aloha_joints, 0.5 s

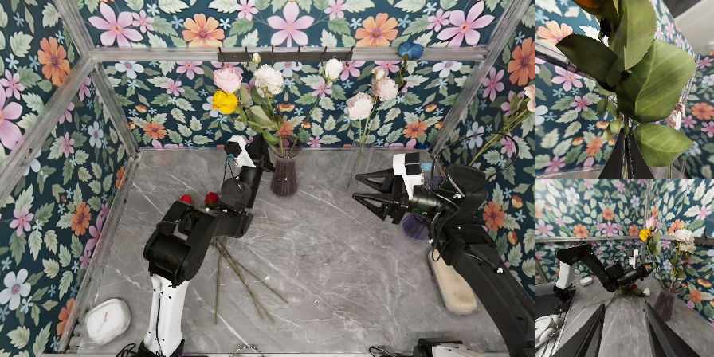R joints 3 66 51 16 -70 3, 292 -136 352, 30 95 -1, 95 -31 -2, 50. L joints -25 121 67 84 -7 -19, 511 79 295, 83 -27 48, -47 -82 34, 4. Camera -119 61 886, 63 0 -77, 0 -100 0
[-0.438, 2.117, 1.164, 1.468, -0.121, -0.331, 0.04, 0.045, 1.153, 0.892, 0.287, -1.224, 0.045, 0.53]

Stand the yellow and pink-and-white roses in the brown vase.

[-0.443, 2.140, 1.153, 1.359, -0.104, -0.324, 0.02, 0.045, 1.153, 0.892, 0.287, -1.224, 0.045, 0.53]
